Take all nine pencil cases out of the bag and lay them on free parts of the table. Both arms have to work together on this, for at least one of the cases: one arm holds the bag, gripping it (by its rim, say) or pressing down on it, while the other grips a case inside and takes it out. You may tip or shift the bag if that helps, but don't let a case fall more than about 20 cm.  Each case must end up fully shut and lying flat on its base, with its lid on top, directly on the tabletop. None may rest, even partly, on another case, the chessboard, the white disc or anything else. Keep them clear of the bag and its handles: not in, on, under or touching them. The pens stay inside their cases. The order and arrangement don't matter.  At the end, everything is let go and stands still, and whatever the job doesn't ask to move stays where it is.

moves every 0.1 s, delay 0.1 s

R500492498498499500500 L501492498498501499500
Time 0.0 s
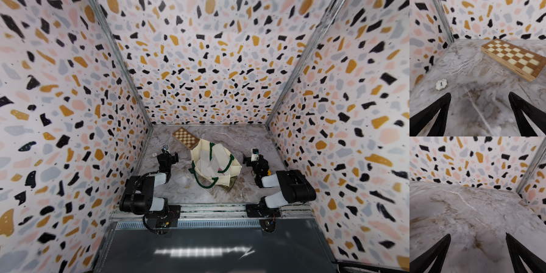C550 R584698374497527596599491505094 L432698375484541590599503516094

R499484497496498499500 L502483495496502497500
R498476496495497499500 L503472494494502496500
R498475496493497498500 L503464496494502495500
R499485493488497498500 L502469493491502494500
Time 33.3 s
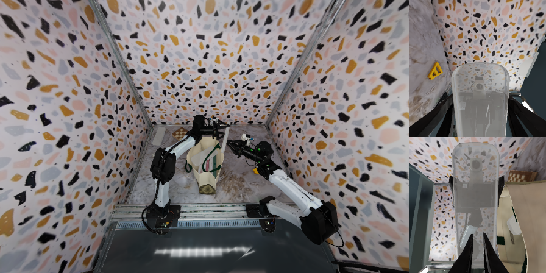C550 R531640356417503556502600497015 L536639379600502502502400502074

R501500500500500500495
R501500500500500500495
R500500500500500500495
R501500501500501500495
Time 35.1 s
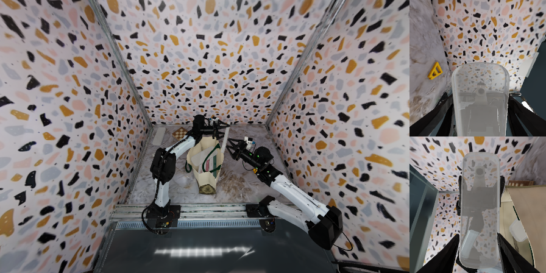C550 R531638354429502570501600499074 L536639379600502502502400502074

R505504506499505499510
R502503503
R501503501
R500502501
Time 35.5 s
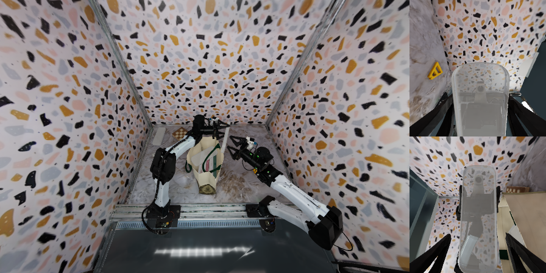C550 R533639356433502574502600498093 L536639379600502502502400502074

R500502500
R492501502
R486501503
R483500504
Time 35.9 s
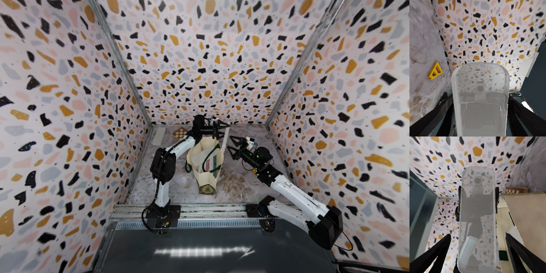C550 R532640356433504574503600497093 L536639379600502502502400502074

R489494504
R491491504
R491491504
R489491504
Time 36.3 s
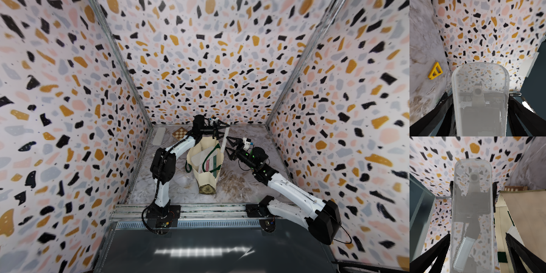C550 R529642357433505574503600497094 L536639380600502502502400502074

R489491504
R489491504
R489491504
R491491502
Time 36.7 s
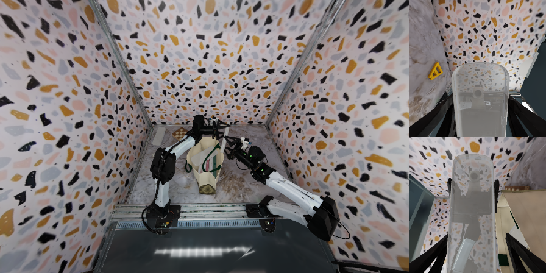C550 R526642358434505575504600497094 L536639380600502502502400502074

R492492501 L502499497
R494492500501498502495 L502499497
R494492500501498502495 L502499497
R494492500501498501493 L502499497
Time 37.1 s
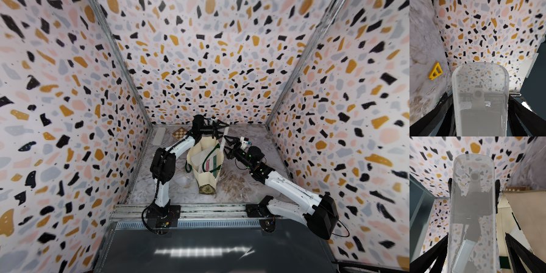C550 R526641359435504576503600497091 L535639380600502502502400502074

R494494500500498501493 L502499498
R495495499500498501493 L502499498
R498496499500499501493
R500497499500499501493 L496499503
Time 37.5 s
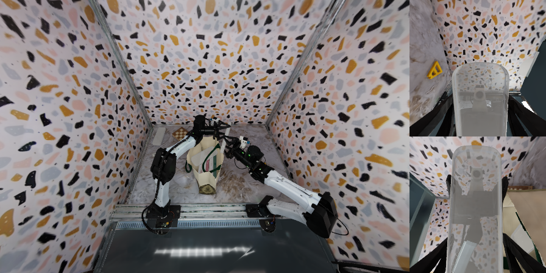C550 R524640359434504575503600498081 L537639378600502500502400502074

R500498499500500501493 L496499503
R500500499500500500493 L497499503
R501501499500500500493 L497499503
R500501499500500500495 L497499502
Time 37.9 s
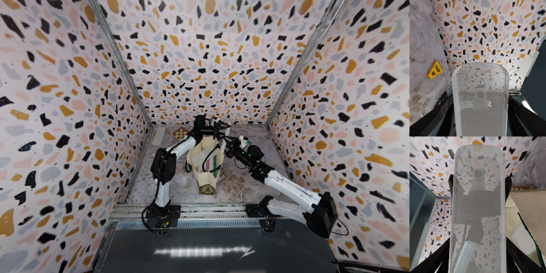C550 R524639359434503575502600498075 L537639378600502500502400502074

R500501499500500500495 L497499502
R501501499500500500506 L497499502
L497499502
L497499502
L497499502
L497499502
L497499502
L498499502
L498499502
L498499502
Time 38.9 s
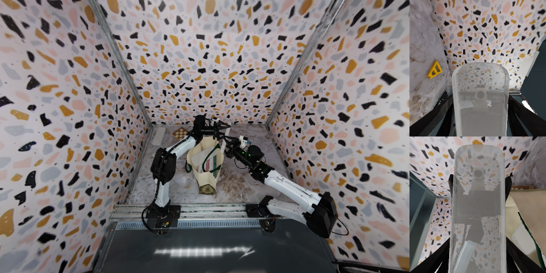C550 R524639359434503575502600498075 L537639378600502500502400502074

L498499502
L498499502
L498499503
L498499503
L498499503
L499499503
L499499503
L499499502
L499499502500499500520
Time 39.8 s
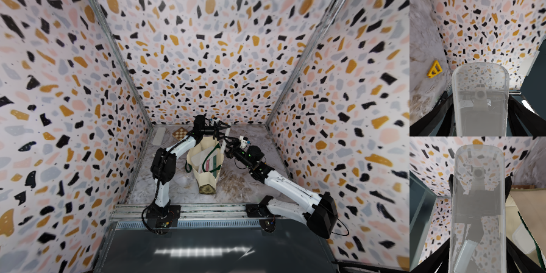C550 R524639359433503575502600498075 L537639378600502499502400502074

L499499502500499500520
L501499499501500500512
R499493501 L511499487500504500500
R499492501 L513500484500506500500
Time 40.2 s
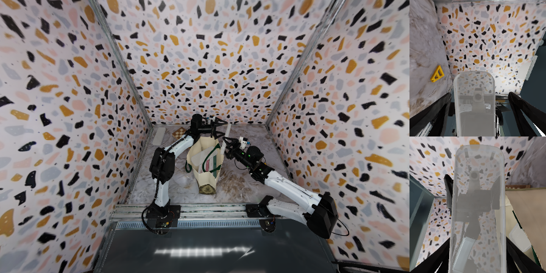C550 R524642358434505575504600496075 L533639383600502506502400502093

R499492501 L511500486500505500500
R516493492 L487498490501504500500
R533493483 L463496494
R544496496502504492500 L454496493502501503500
